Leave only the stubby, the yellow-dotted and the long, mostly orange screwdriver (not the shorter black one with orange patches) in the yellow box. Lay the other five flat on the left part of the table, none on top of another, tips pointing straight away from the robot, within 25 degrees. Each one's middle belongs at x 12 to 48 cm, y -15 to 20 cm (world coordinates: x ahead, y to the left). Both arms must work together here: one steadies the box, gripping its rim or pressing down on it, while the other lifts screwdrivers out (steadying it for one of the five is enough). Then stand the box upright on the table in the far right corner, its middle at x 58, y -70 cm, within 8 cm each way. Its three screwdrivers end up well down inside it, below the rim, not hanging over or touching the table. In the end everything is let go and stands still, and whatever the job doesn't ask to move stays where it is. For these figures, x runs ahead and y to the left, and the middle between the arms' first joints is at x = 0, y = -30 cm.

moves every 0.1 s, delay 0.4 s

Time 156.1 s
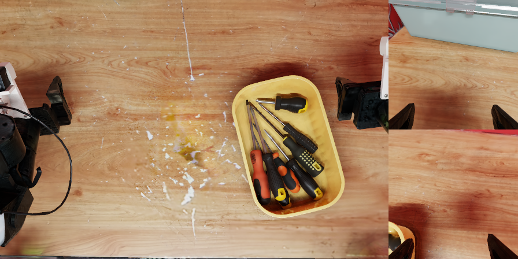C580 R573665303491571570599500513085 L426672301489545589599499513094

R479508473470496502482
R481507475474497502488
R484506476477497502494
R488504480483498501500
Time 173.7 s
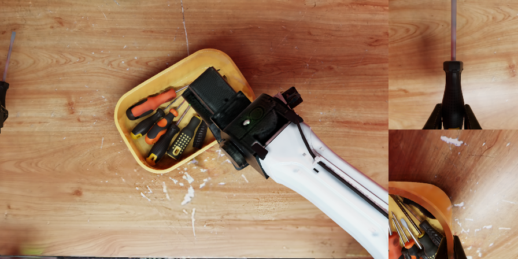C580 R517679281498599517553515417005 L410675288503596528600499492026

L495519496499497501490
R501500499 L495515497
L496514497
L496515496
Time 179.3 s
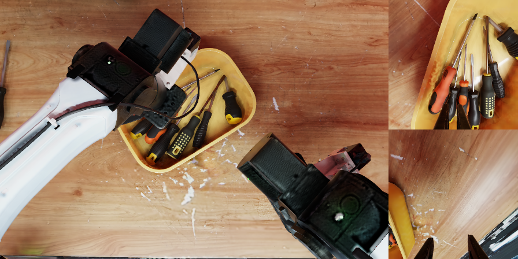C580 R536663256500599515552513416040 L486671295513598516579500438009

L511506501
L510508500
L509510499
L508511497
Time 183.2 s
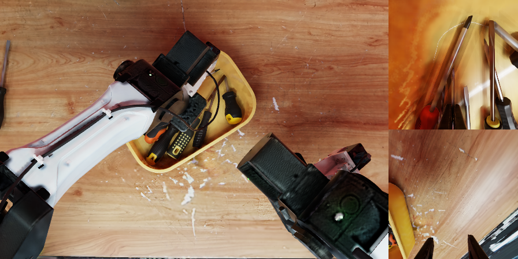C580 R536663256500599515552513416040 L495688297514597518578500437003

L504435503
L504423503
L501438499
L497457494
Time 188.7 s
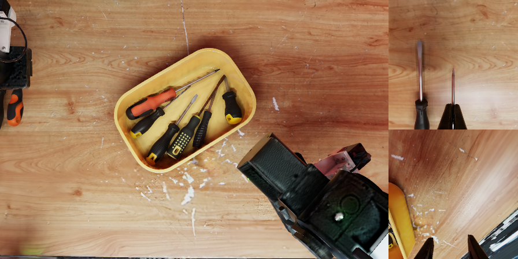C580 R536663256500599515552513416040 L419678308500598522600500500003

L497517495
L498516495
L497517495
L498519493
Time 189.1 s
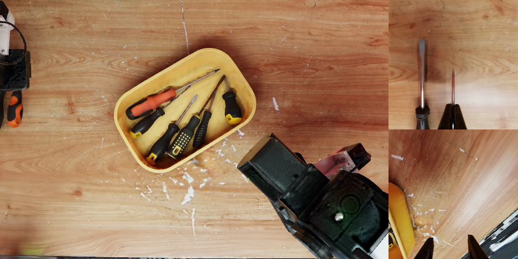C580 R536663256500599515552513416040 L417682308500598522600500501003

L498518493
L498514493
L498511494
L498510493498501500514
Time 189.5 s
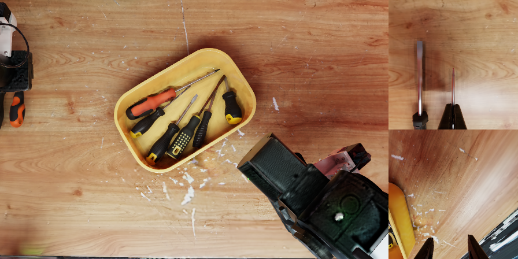C580 R536663256500599515552513416040 L417684309500597522600500501003

L498510492497501500514
L498510492497501500511
L498508493
L499506495
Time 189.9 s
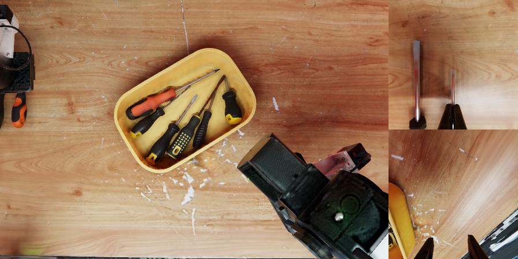C580 R536663256500599515552513416040 L417686309500597523600500501004

L500503497
hold
hold
hold
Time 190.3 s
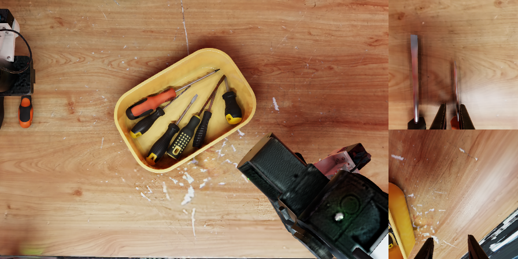C580 R536663256500599515552513416040 L416688307500598521600500501015

hold
L503484499
L505468499
L514461497500503500500
L522455499503505500500
L529456497503508500500
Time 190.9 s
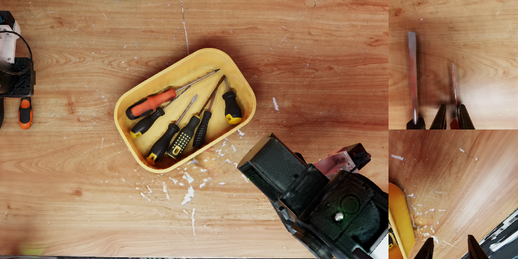C580 R536663256500599515552513416040 L416688307500598520600500500015

L532460495503508500500
L532464495502508500500
L531466494502507500500
L533467494503507500500
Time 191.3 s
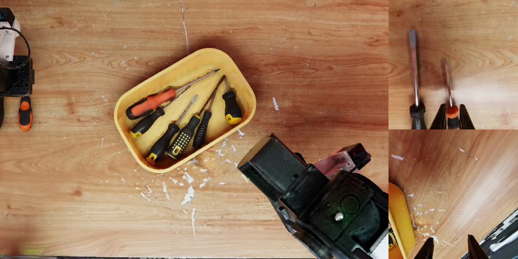C580 R536663256500599515552513416040 L419682305501598518600500497015

L533468494503506500500
L534471494503506500500
L534474495504506500500
L535478494504506500500
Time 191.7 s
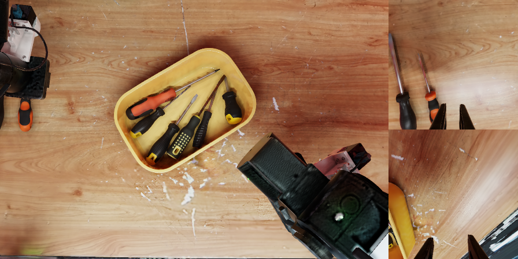C580 R536663256500599515552513416040 L429676303503598517599500487015

L535480494504505500500
L535482494504505500500
L534483494504505500500
L534483495505505500500
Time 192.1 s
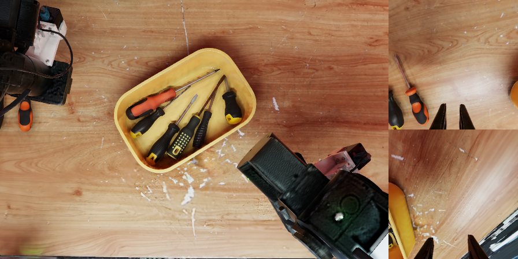C580 R536663256500599515552513416040 L440672300505599516597499478015

L534483495505505500500
L534483496505504500500
L534483497505504500500
L534484498505504500500
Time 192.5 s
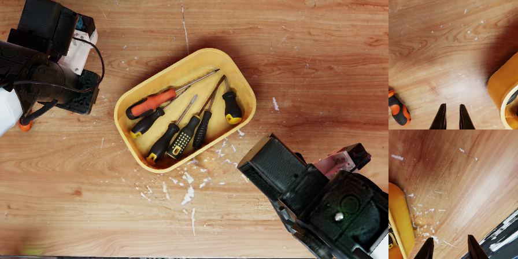C580 R536663256500599515552513416040 L452672297507599515595498469015

L534486497504505500500
L534489496503505501500
L534492496502505501500
L534493496502505501500
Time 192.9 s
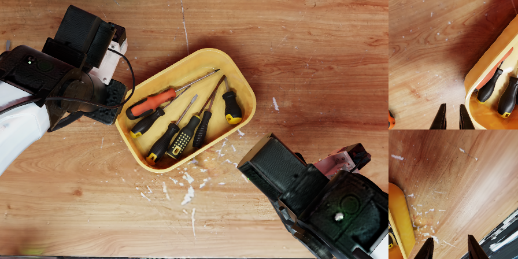C580 R536663256500599515552513416040 L463670294509598516592498461015

L534493495502504501500
L534495495503505501500
L534498495503505501500
L522497499503503501500
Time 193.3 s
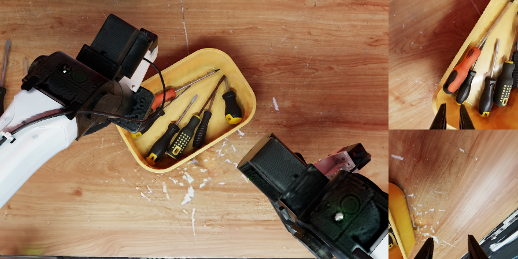C580 R536663256500599515552513416040 L474669291511598516589498454015

L518502502503501501500
L516504504504499500500
L517506505504499500500
L515503504504499499500
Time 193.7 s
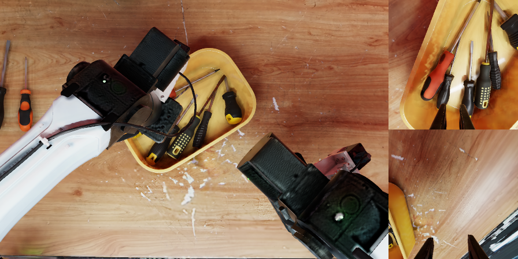C580 R536663256500599515552513416040 L485671288511598514584498446015

L511503504504498499500
L508503505504498499500
L507506503503498500500
L506508501503499501500
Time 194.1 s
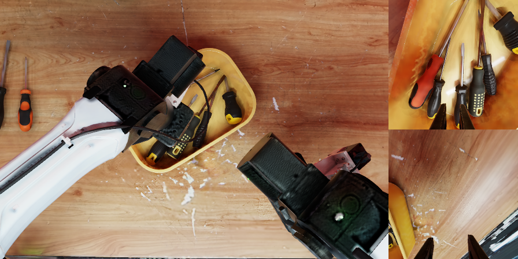C580 R536663256500599515552513416040 L489674287511599513584498445015

L506508500
L505507500503499501500
L505506501503499501500
L504504502
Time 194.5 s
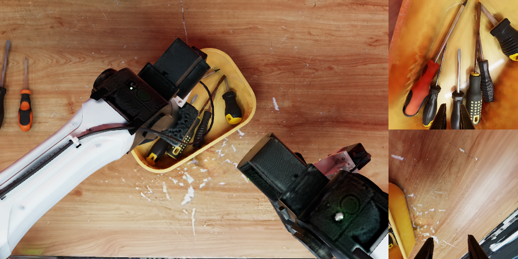C580 R536663256500599515552513416040 L491676288512598515584498446015

L503502502
L503500502
L502499501
hold
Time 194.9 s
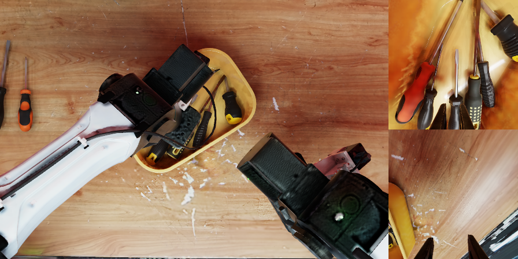C580 R536663256500599515552513416040 L491679287512598515584498445015

hold
hold
hold
hold
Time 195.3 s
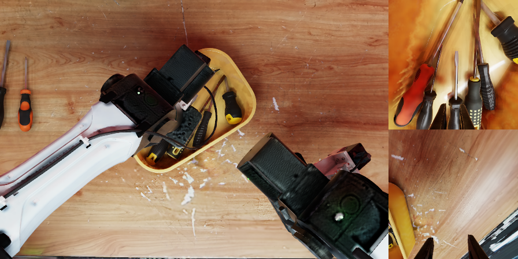C580 R536663256500599515552513416040 L492679288512598516584498446015

hold
hold
hold
L502508502
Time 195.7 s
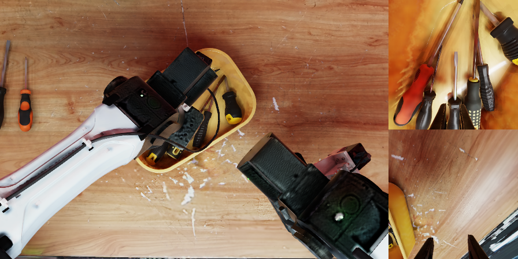C580 R536663256500599515552513416040 L492679288511598517584500446015

L503516503
L504520504
L503519503
L503515504
L504513505
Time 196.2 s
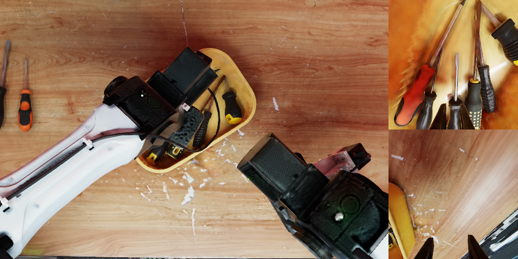C580 R536663256500599515552513416040 L492680288511598518584500446015

L503513504
L503515504
L502510503
L502507502
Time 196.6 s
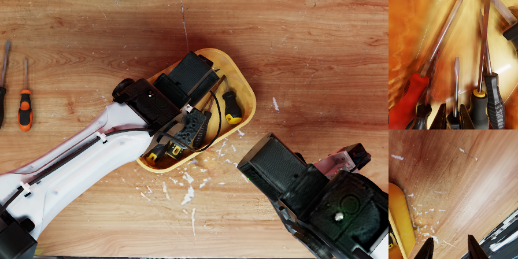C580 R536663256500599515552513416040 L493686289510598517584501446015

L500507501
L499507500
L499507499498501501484
L498507498498501501484
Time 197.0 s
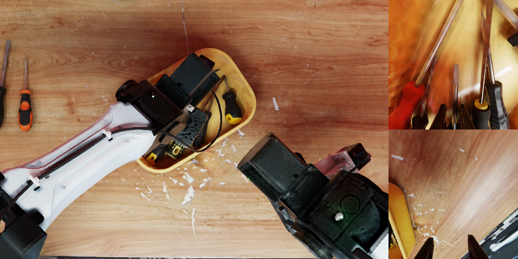C580 R536663256500599515552513416040 L494688290511598518584500446015

L498507497
L498507497
L498507497
L499498499
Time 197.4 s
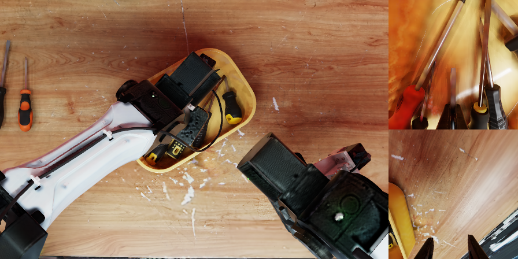C580 R536663256500599515552513416040 L495688290512597519584500446005

L500489501
L501472502
L502455503
L503435504
L503424504
L500439500
L496457496
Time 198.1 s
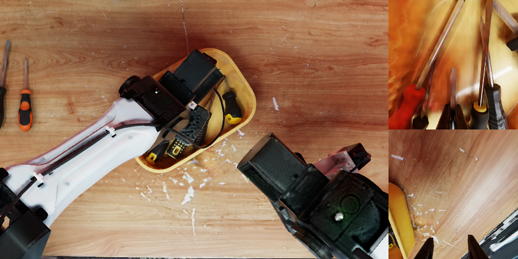C580 R536663256500599515552513416040 L495687290510598517584501446005

L493473492
L495477494
L498476498502501497496
L500476500503501496496
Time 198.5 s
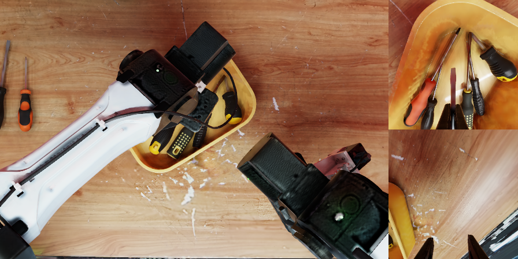C580 R536663256500599515552513416040 L497673294510598517584501447005

L502477501504501496495
L503481502503501496496
L503490502502500498496
L502498501
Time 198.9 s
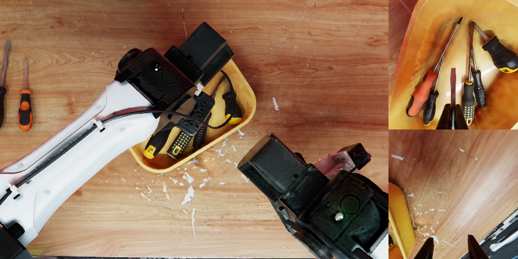C580 R536663256500599515552513416040 L495672291507599514584501446005

L500503500
L500503500
L500503500
L500503500
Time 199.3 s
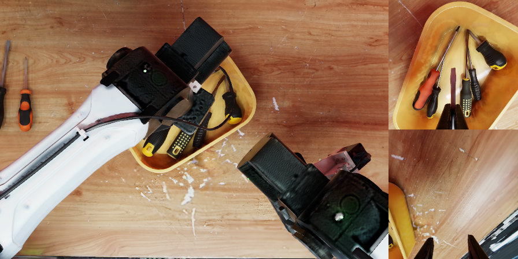C580 R536663256500599515552513416040 L496666292511598518584501446005

L500503500
L500503500
L500503500
L500503500
L500503500
L489503503499497500496
L477503505499494500496
L466503507500492500495
L460501508500491500495
L462494509502491498495
L465492510503492498495
L465494509503492498495
L465496508502492499496
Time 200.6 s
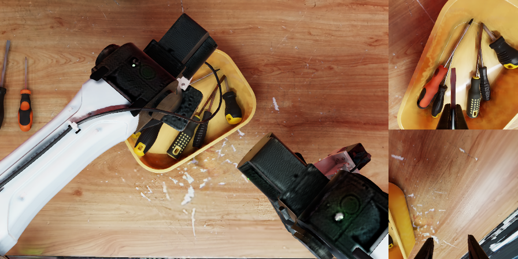C580 R536663256500599515552513416040 L489669293508599515587501450005

L464497508502493499495
L464496508502493499495
L464497508502493499495
L465498508503493499495
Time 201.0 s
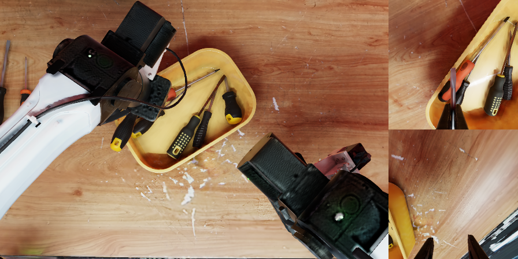C580 R536663256500599515552513416040 L477668296507598517592500460005

L465500507502493499495
L465502507502494499495
L466503507502494499495
L466505507502494500495
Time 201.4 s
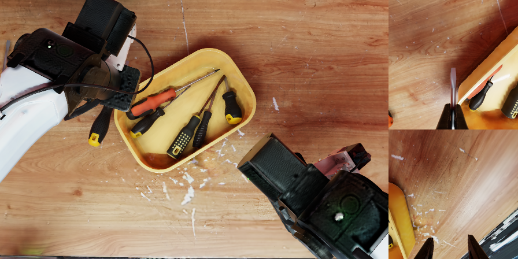C580 R536663256500599515552513416040 L465668299505598518595501470005

L467507507503493500495
L467508508503493499495
L467510508503493499495
L468510509503493499495
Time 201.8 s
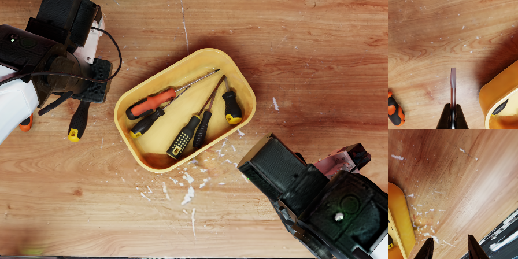C580 R536663256500599515552513416040 L454670302503598518598501479005

L469511509503494500495
L469513508502494500495
L470518507501494500495
L474521505500495500495
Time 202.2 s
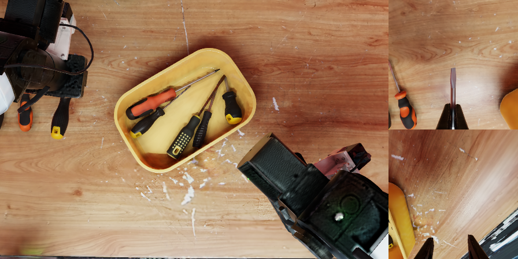C580 R536663256500599515552513416040 L443674304502598518599500489005

L481522503499496500495
L489523501
L495522501
L497521500
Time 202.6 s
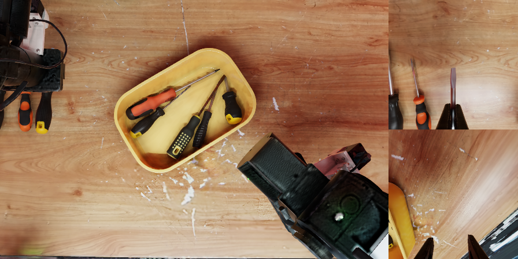C580 R536663256500599515552513416040 L432676307500598521600500498005

L497520499
L497516499
L497515499
L498515499
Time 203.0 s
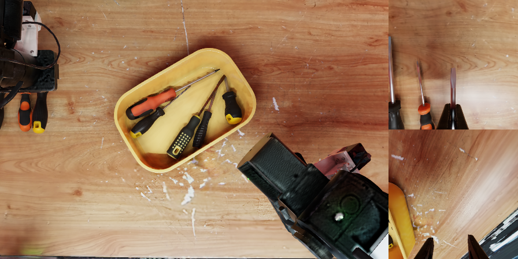C580 R536663256500599515552513416040 L429681307499598521600501501005

L498517498
L498517497
L498514497
L498510498
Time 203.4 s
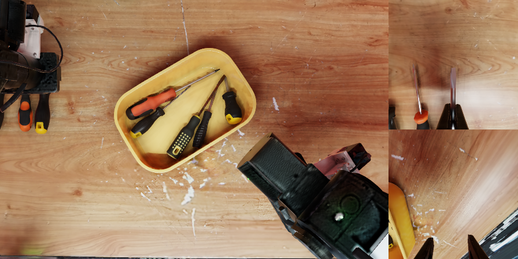C580 R536663256500599515552513416040 L429684308499598521600500501005

L498508498499501500514
L498508497499501500514
L498508496499501500512
L499506497
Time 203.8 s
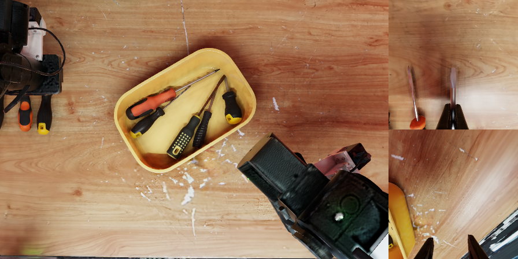C580 R536663256500599515552513416040 L429686308499598521600500501005

L499503499
hold
hold
hold
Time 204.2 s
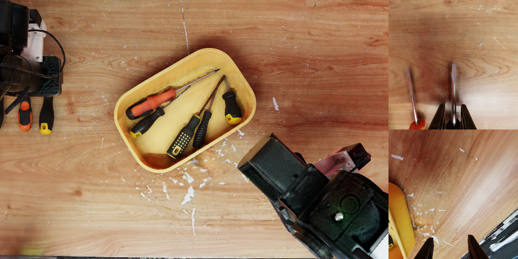C580 R536663256500599515552513416040 L429688307499598521600500500018

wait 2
L503483499
L505467499
L515460498500502500500
L524455499502503500500
L531457496502504500500
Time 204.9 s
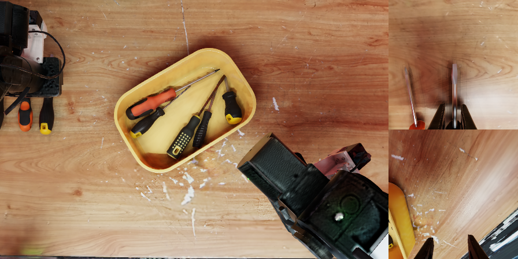C580 R536663256500599515552513416040 L428688307500598521600500500018

L533463493501504500500
L532466493500503500500
L531467493501502500500
L533468493501502500500
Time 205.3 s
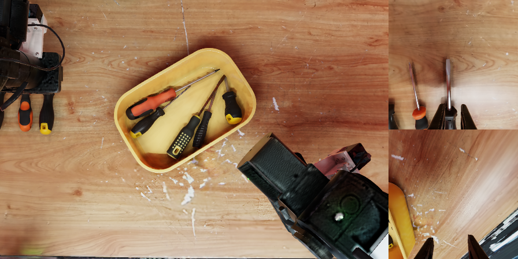C580 R536663256500599515552513416040 L432681307500598519600500497018

L534470493502502500500
L534474493502502501500
L534477493503502501500
L534481494503501501500
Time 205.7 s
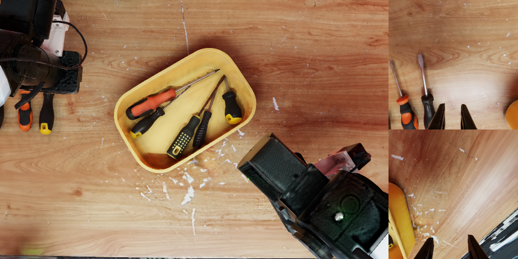C580 R536663256500599515552513416040 L443675305502598518600499491018

L534484495503501501500
L534486496503501501500
L534489496502501502500
L534492495501501502500
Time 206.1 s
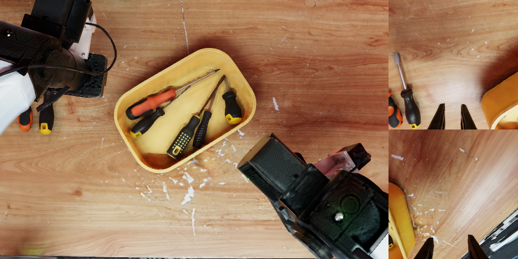C580 R536663256500599515552513416040 L454671303504598517599499486018

L534495495500501502500
L534496495500501502500
L534495495501501502500
L534495495501501502500
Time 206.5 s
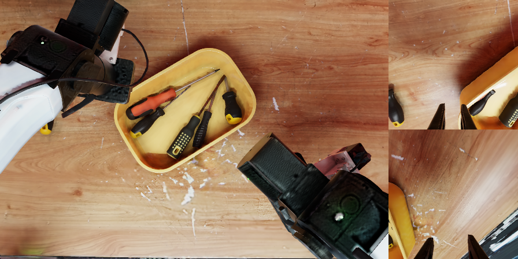C580 R536663256500599515552513416040 L466669301505598519598498481018

L534494494501501502500
L534495495501501502500
L534495495501502503500
L534496494501502503500
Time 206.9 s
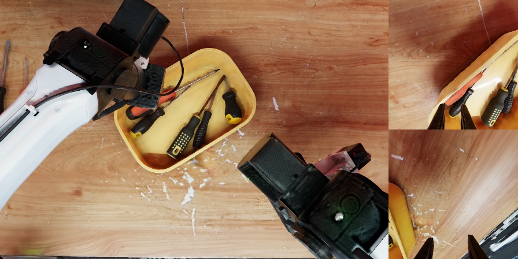C580 R536663256500599515552513416040 L478669299506598517597498477018

L533495494501502503500
L532498493501502502500
L532501493501502502500
L520501495
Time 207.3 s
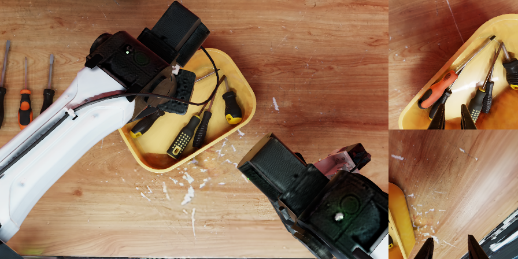C580 R536663256500599515552513416040 L490669297507598517596498472018

L516506496501499503500
L512509498502498503500
L513510499502498502500
L512506500503499501500
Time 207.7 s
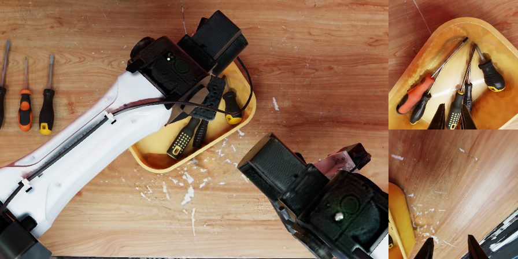C580 R536663256500599515552513416040 L501670295508598516595498468018

L511505501503499501500
L508504502503499500500
L507506502503499501500
L507507501503499501500
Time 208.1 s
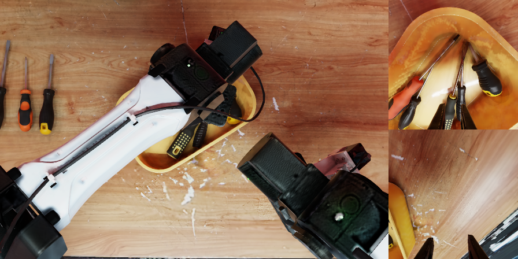C580 R536663256500599515552513416040 L504674294506599515595499467018

L506509499502499502500
L505511498502499502500
L504512498502499502500
L502509498502499503500
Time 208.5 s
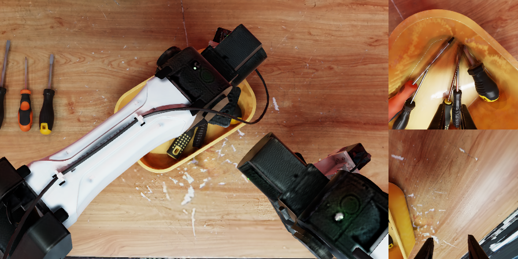C580 R536663256500599515552513416040 L506676294507598516595498467018

L502506499502499502500
L502503499502499502500
L501502499
L500502498
